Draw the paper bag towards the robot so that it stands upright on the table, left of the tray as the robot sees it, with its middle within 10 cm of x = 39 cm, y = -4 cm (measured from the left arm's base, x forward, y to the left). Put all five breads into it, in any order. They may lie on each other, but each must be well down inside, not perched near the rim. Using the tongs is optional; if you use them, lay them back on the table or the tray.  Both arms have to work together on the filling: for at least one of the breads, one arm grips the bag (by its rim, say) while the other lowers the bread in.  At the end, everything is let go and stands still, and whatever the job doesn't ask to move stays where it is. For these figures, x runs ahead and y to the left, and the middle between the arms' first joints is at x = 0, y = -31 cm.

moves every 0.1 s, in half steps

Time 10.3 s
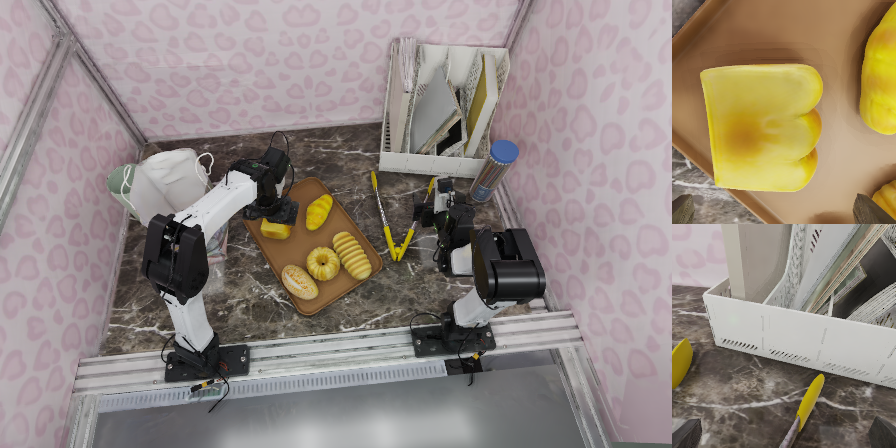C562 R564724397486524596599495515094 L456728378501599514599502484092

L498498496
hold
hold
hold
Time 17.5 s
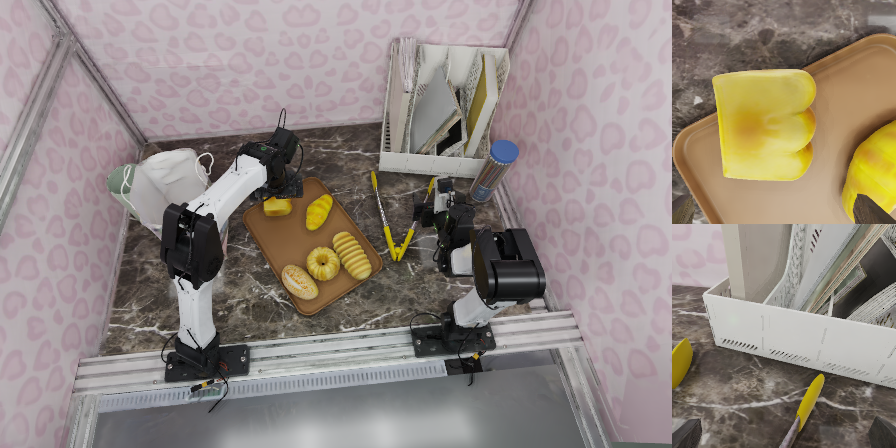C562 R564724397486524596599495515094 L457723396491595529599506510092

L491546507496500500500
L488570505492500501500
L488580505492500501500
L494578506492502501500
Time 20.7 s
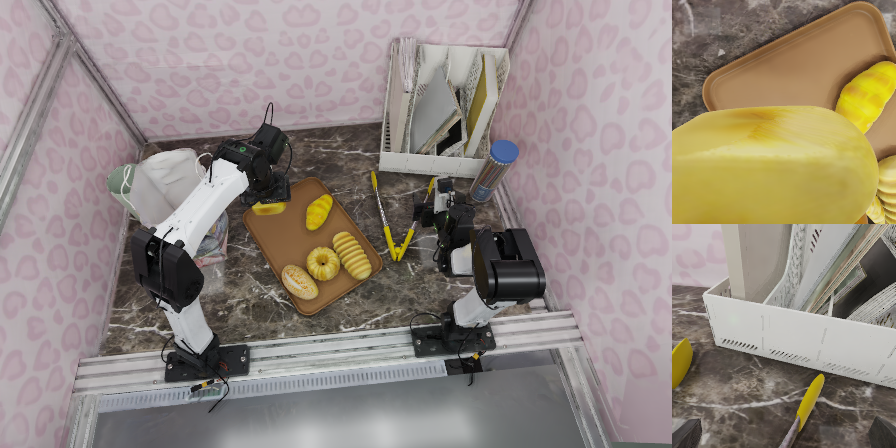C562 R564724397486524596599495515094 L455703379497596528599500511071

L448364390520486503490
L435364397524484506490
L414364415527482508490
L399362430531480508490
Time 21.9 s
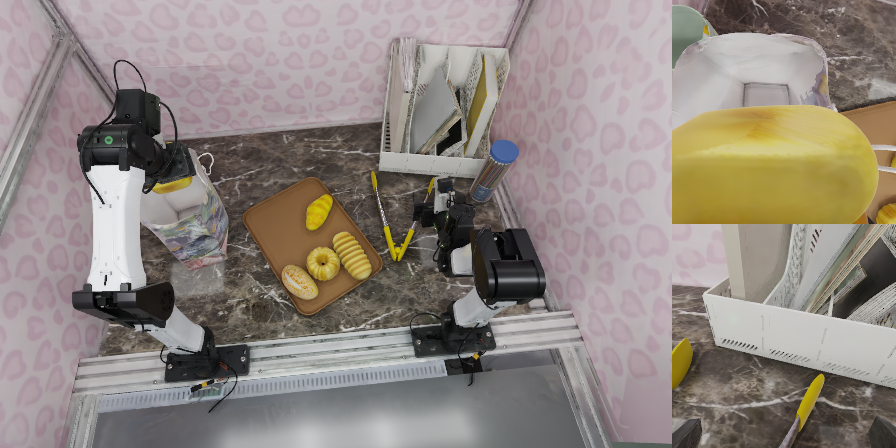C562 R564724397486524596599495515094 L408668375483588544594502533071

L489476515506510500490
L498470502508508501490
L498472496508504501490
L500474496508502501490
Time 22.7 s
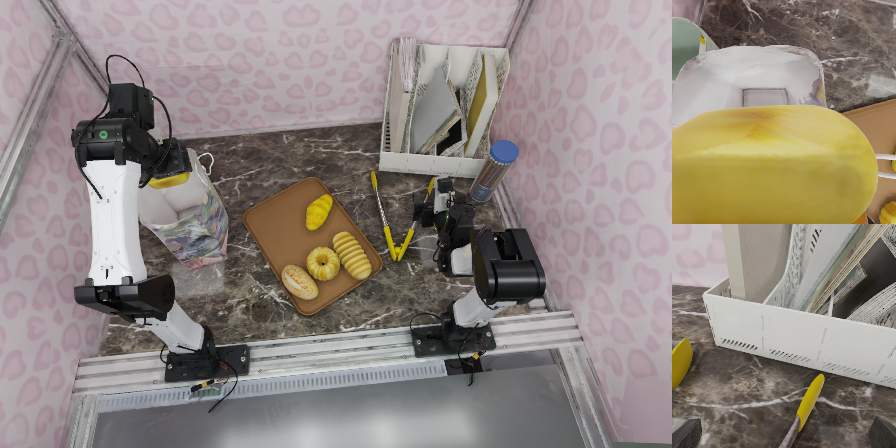C562 R564724397486524596599495515094 L408666376484588545596502529071

L498486498506500500490
L500490498
L500490498
L500490498
L500492498
L500492500
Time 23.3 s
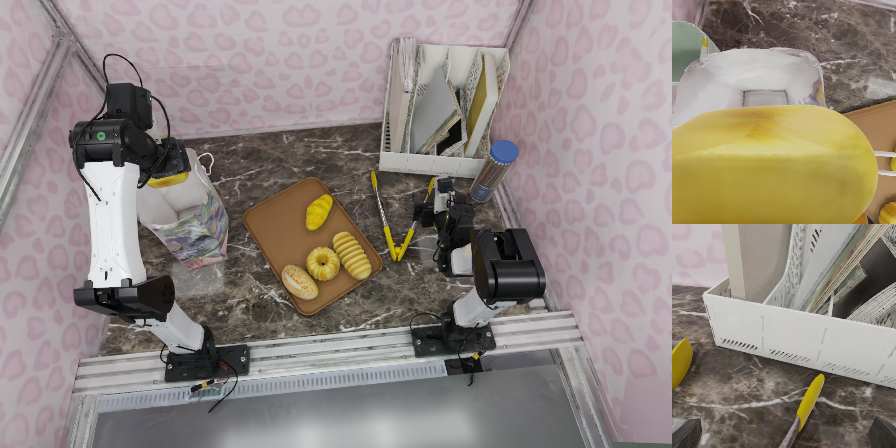C562 R564724397486524596599495515094 L408665376484587547596502529071

L500496502
hold
L500502504
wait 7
L496516504494498500490
L492528505490496497490
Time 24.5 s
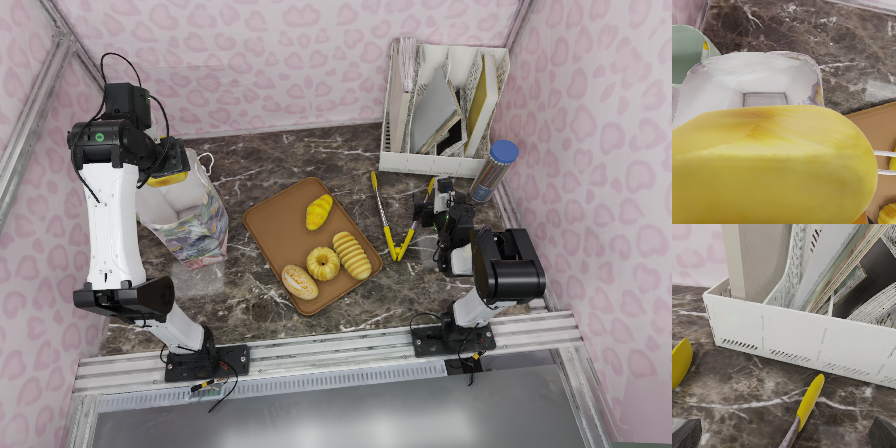C562 R564724397486524596599495515094 L407664376484587548596501529071

L485564513478496494490
L479600518467494490490
L480634521457496487490
L482650521455500485490
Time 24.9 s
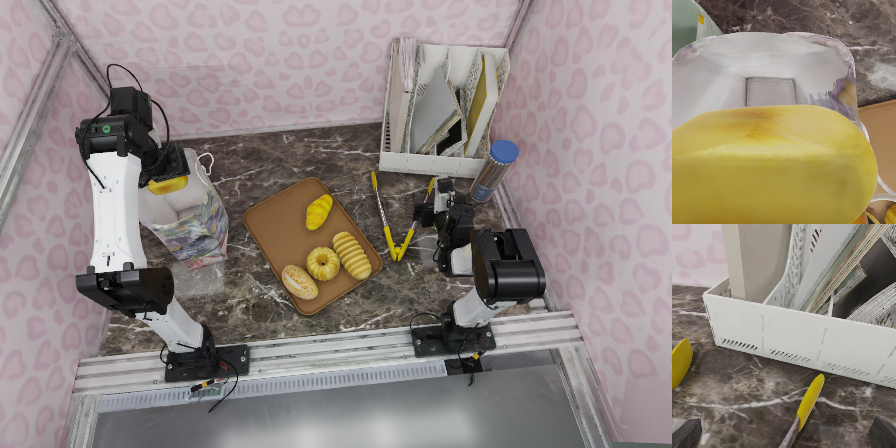C562 R564724397486524596599495515094 L403677378486593534595502532071

L487650511467502490490
L488644501480504493490
L488636497494502496490
L488618501506502498490
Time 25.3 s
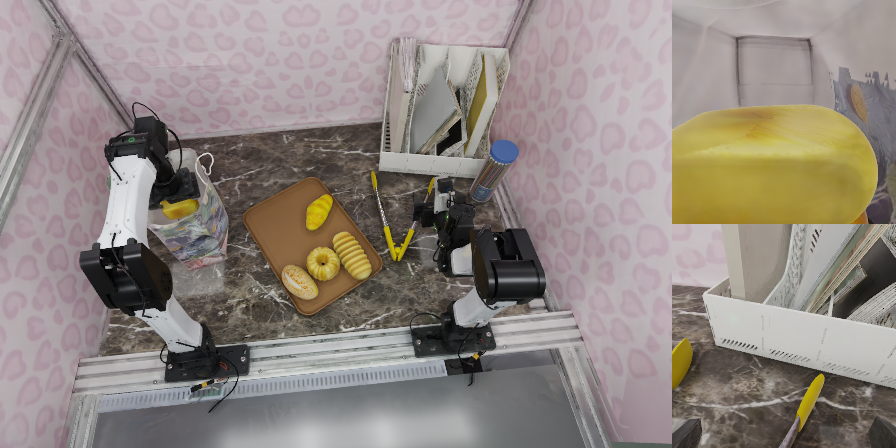C562 R564724397486524596599495515094 L401704377491598517595503532071

L489600515518502501490
L490598525524502504490
L492604529524502506490
L492606531524502506490
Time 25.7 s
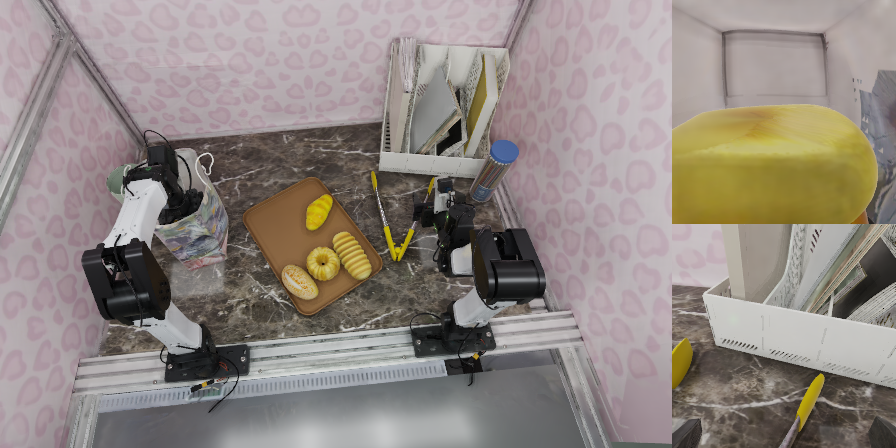C562 R564724397486524596599495515094 L400723377490597522595503532071

L489592537522502506490
L489578541518502503490
L487568541512500503490
L490574531
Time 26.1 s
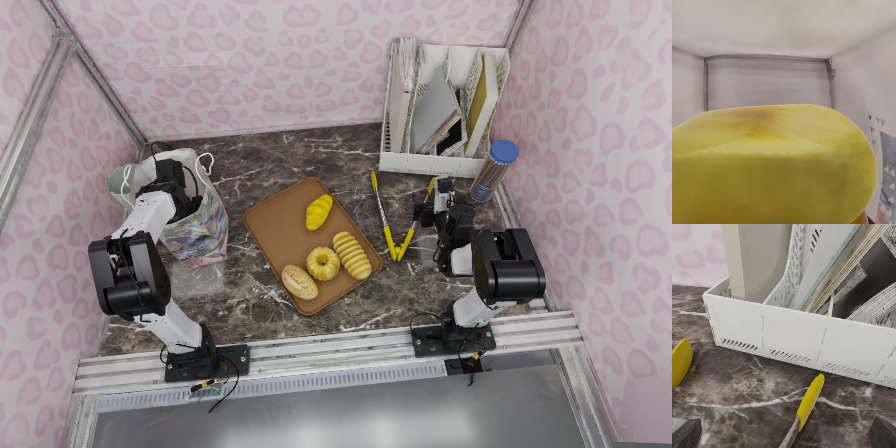C562 R564724397486524596599495515094 L398734383488594531595501532071

L495566516
L498552504
L500534496
L501524490
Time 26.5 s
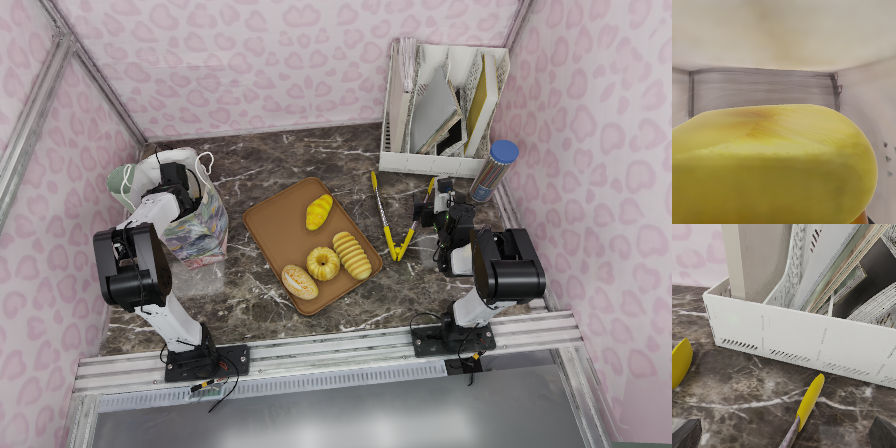C562 R564724397486524596599495515094 L397739386488594533595501532071

L501524486494500500516
L503526482492500499516
L503526480492500499512
L504528478490500497500
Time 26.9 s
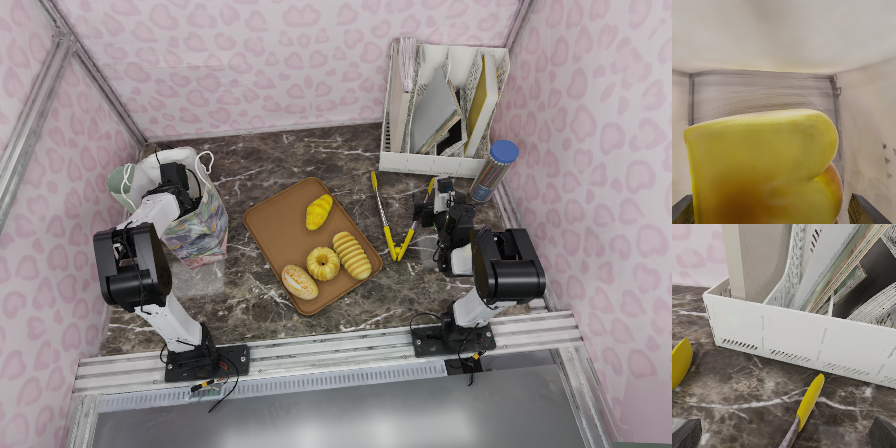C562 R564724397486524596599495515094 L397739386488593534595501532086

L503524480490500497500
L501516486494500500500
L501508490
L501504492
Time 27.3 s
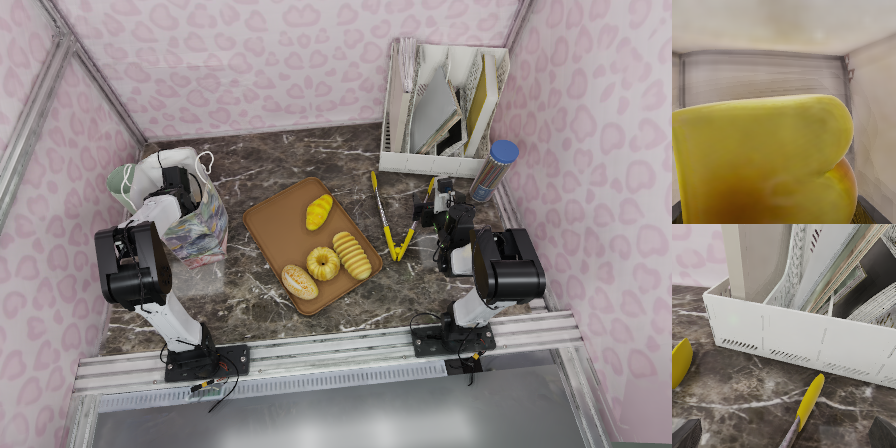C562 R564724397486524596599495515094 L398742384488594531595502532086

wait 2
L502488494
L503476488
L508448477
L512418467
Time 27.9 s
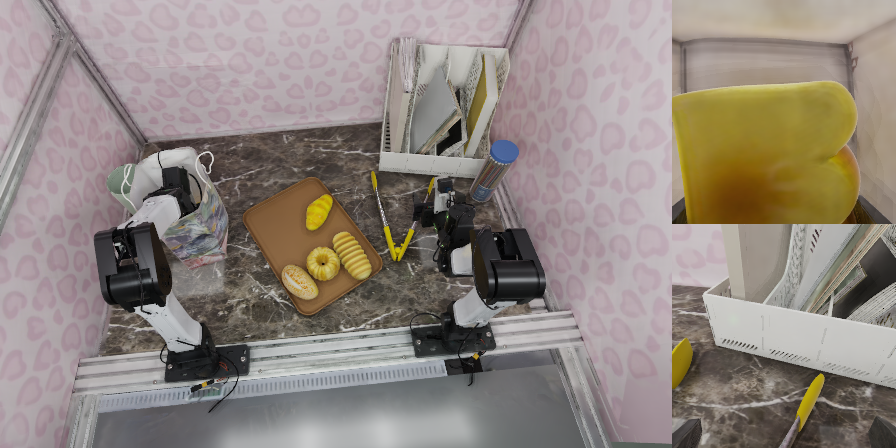C562 R564724397486524596599495515094 L398740382489595528595502532086

L516382467500500500500
L520362471498500498500
L522352480492500497488
L526352474486498495488
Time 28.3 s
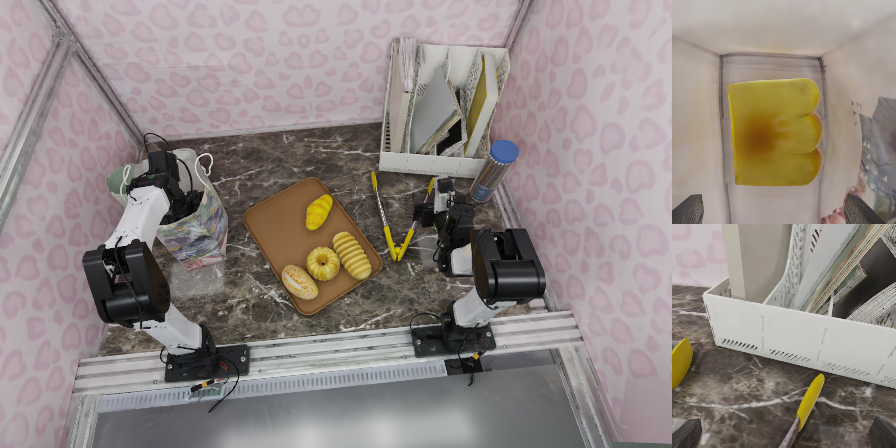C562 R564724397486524596599495515094 L399721381489595529595502531078

L534358468484498495477
L537364463482498495484
L539376459480498495486
L541382459480498495494
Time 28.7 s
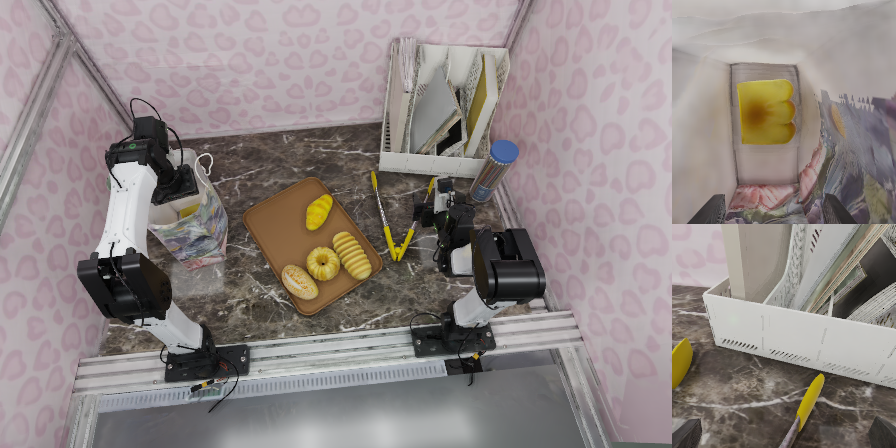C562 R564724397486524596599495515094 L403696381490595529595501531055

L537386461494498500500
L535384460508498505500
L565398457513514515500
L595404457518532521500
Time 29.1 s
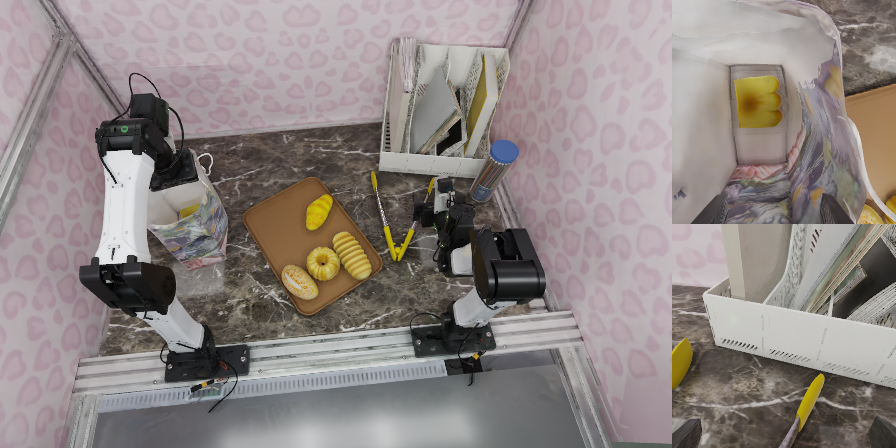C562 R564724397486524596599495515094 L411681378489594532597502525054

L630438449514546525500
L640466446508548525500
L636504446498544522500
L630536451491538519500
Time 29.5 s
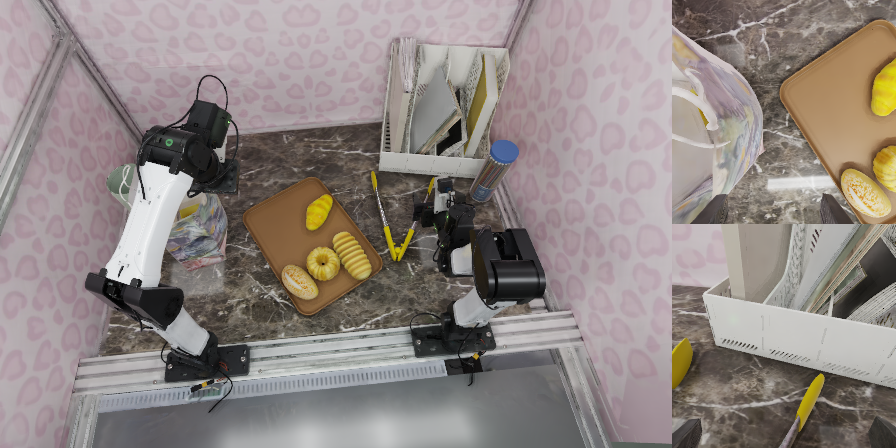C562 R564724396486524596599495515094 L437677371491592538599512494054

L624560455485534517510
L623572459481532515510
L623586465479530513518
L623594469477530508512
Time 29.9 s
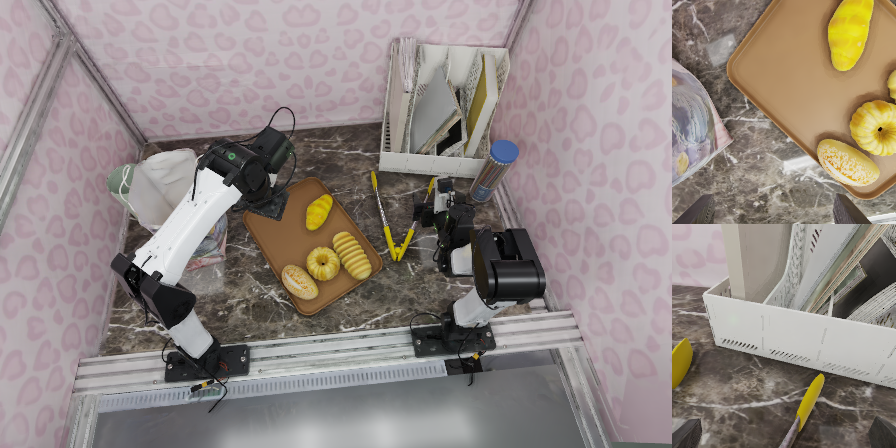C562 R564724396486524596599495515094 L459690363491596528594518470072

L621602469478530504518
L621604469476532500512
L619614467472536496512
L617622466470542494506
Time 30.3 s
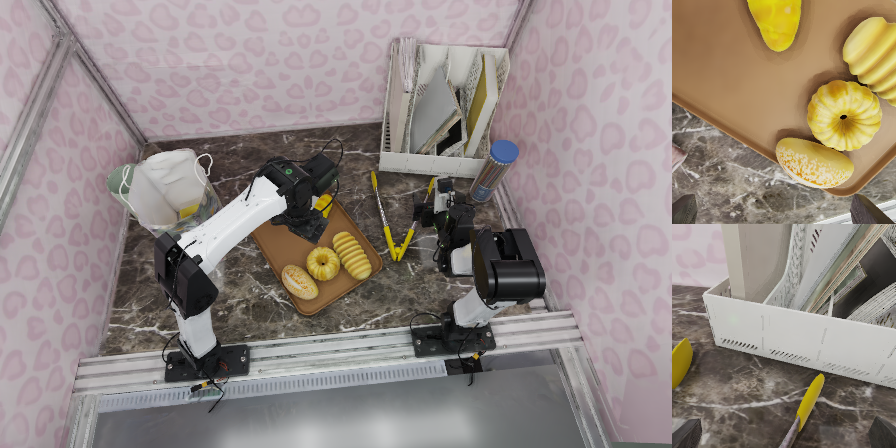C562 R564724396486524596599495515094 L476708358491599515586515451090

L598620471471544492500
L586614474473546490500
L561586482481538489500
L545560485487530489500
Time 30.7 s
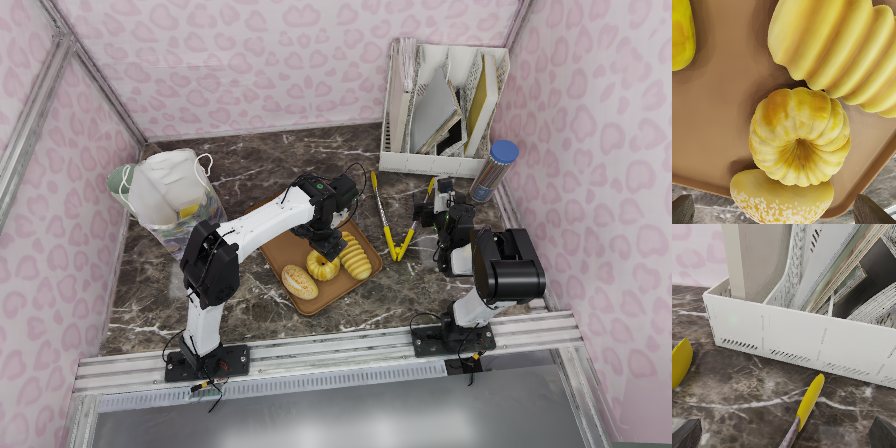C562 R564724396486524596599495515094 L486726354494600502575505434092

L531528490493520489500
L525510492497512492500
L517506491498508496500
L511506491
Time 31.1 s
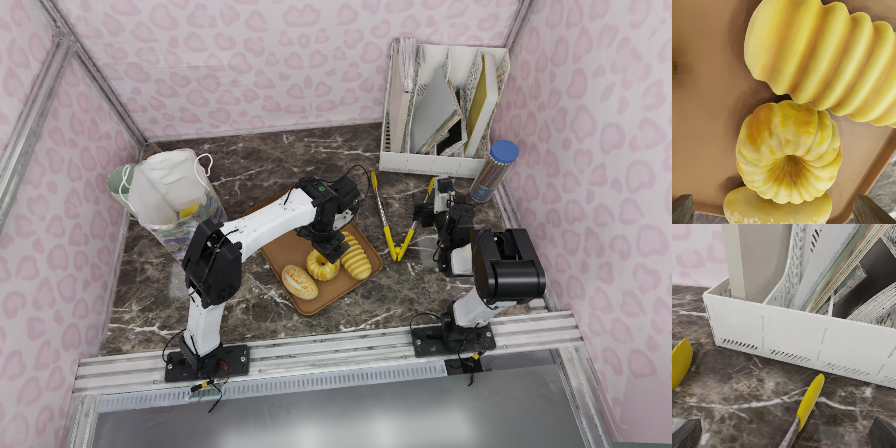C562 R564724396486524596599495515094 L488728355498600501572503430092

L509504489
L509504489
L507504490
L504504494
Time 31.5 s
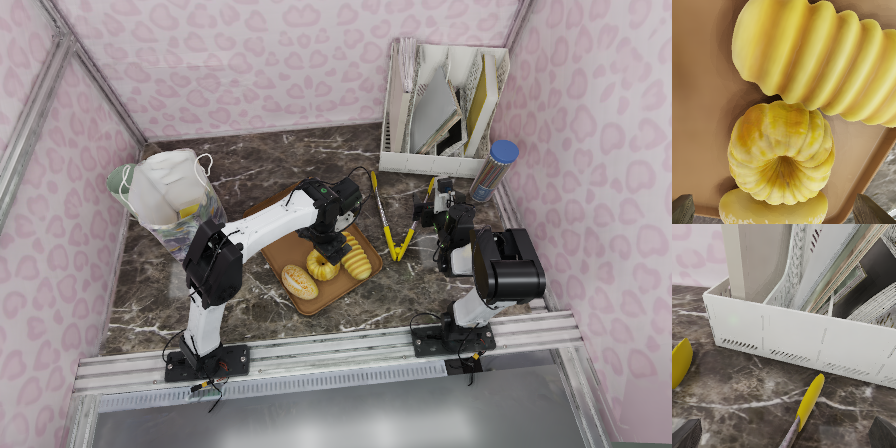C562 R564724396486524596599495515094 L490728354498600501570502429092

hold
hold
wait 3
L498510496
L498524494
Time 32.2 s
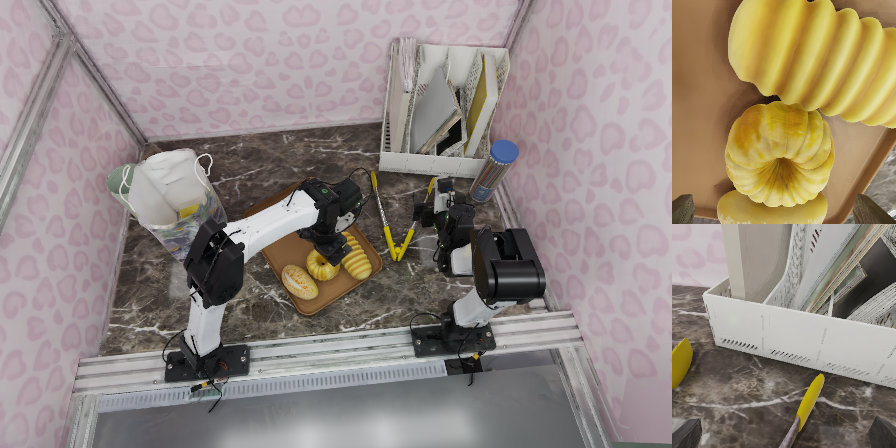C562 R564724396486524596599495515094 L489729353498600500570502429092

L498544494
L502556496
L508558503
L510560507
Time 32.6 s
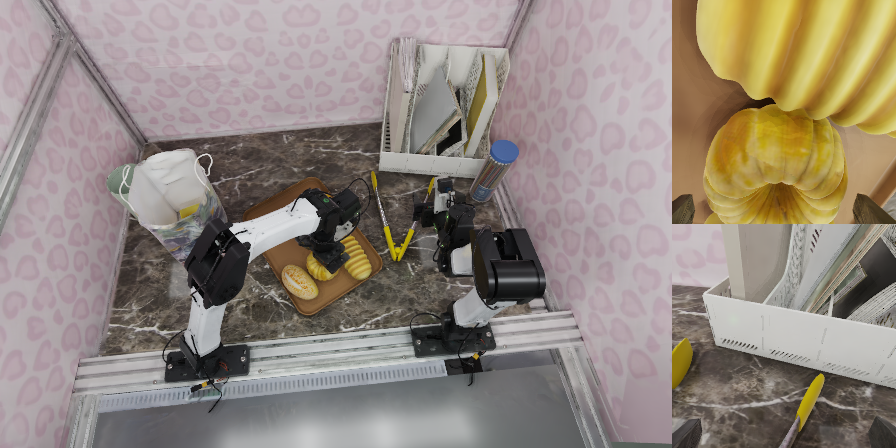C562 R564724396486524596599495515094 L488738351496600499570502428092

L511552509504498494500
L509546509504498494500
L509532509504498494500
L507522509
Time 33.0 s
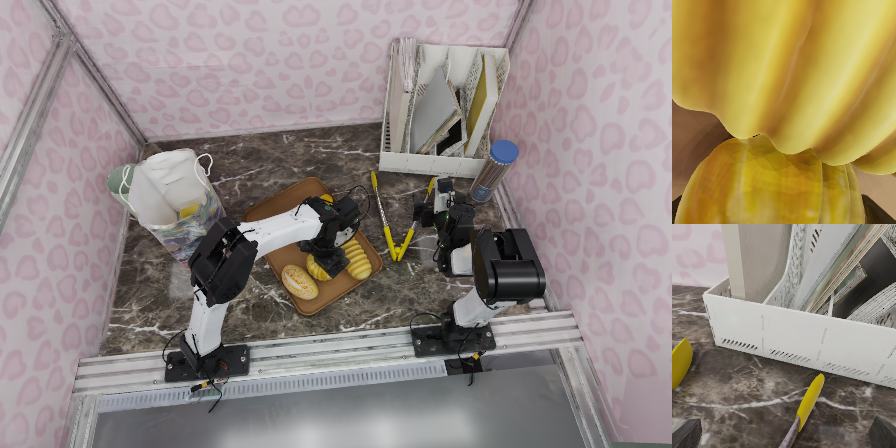C562 R564724396486524596599495515094 L489744352497600499570502429092

L508514507
L504510504
L502508502
L500508500
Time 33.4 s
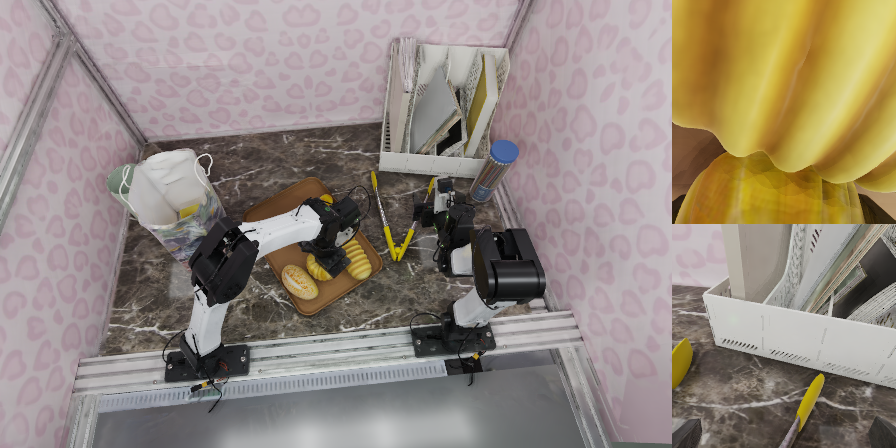C562 R564724396486524596599495515094 L489745352498600500570502429092

L500506500
L500508500
L500506500500498500476
L500504500500498500476
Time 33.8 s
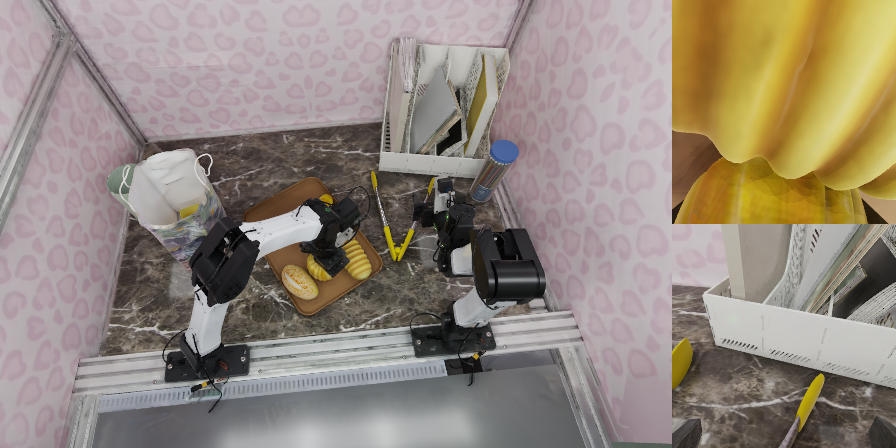C562 R564724396486524596599495515094 L489746352498600500570501429081

L500500500500498500485
L500500500500498500488
L500488500500500500488
L500476500500500500488
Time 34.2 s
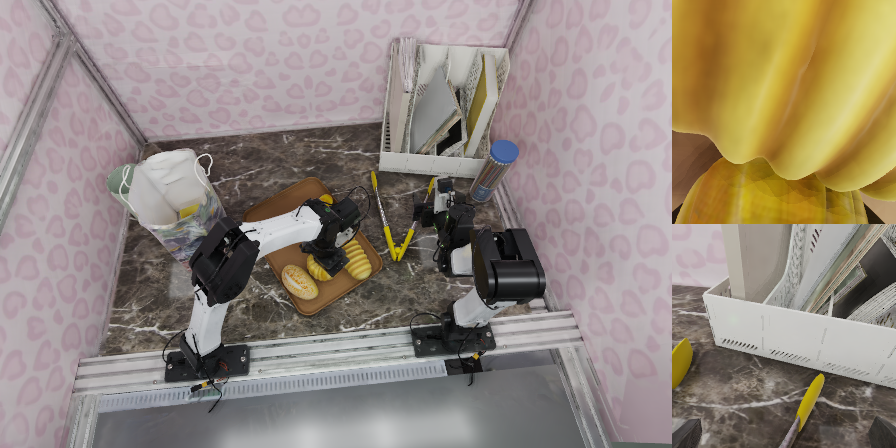C562 R564724396486524596599495515094 L489746352498600500570502429080

L498440500
L498406502
L485366507510488499490
L467342510518478497490
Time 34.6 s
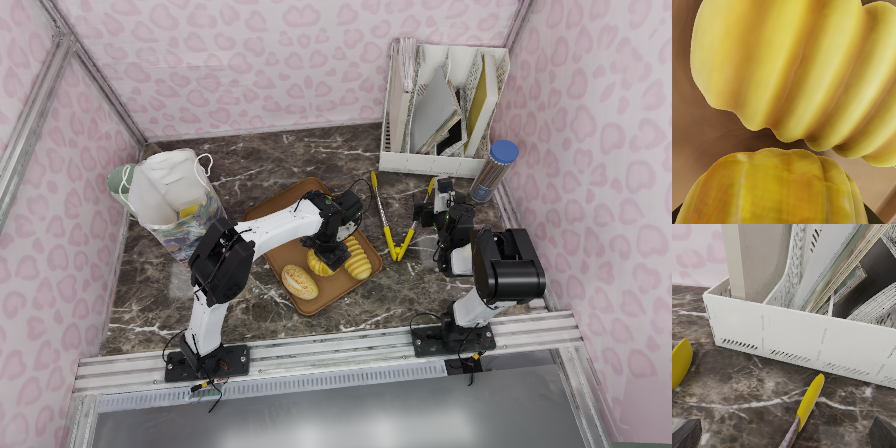C562 R564724396486524596599495515094 L490737353498600501572502431080

L433328509526466498490
L412318518534458498490
L394326526538454497490
L379336533538450499490
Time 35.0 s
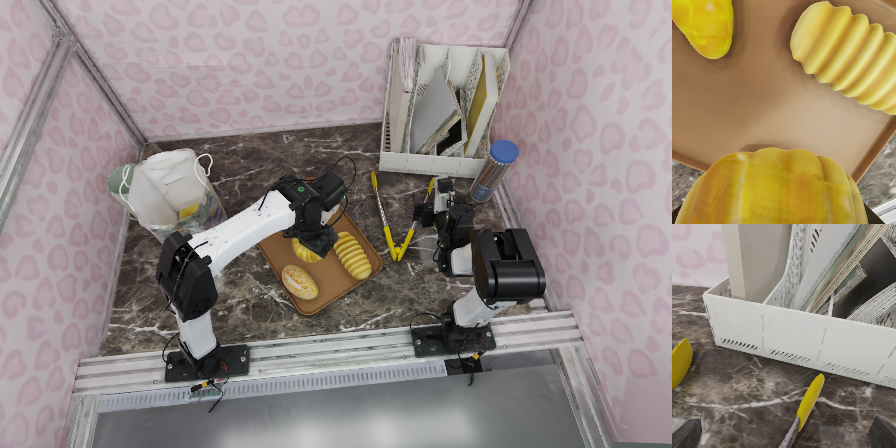C562 R564724396486524596599495515094 L480714355500599515583508445080

L369346535536452499490
L367350532534454498490
L363358530532456496490
L359362530532458496490
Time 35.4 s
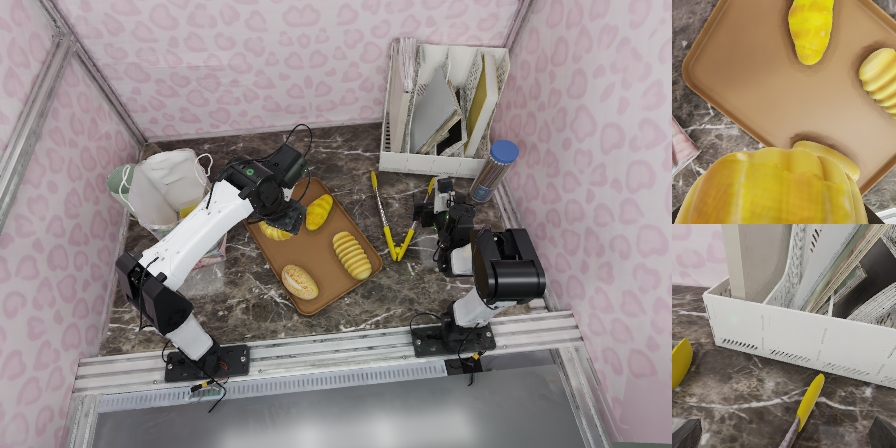C562 R564724396486524596599495515094 L462694361498596528594511468080

L356368528531458494490
L354372527531460494490
L350382525529460494490
L348390523526462496490
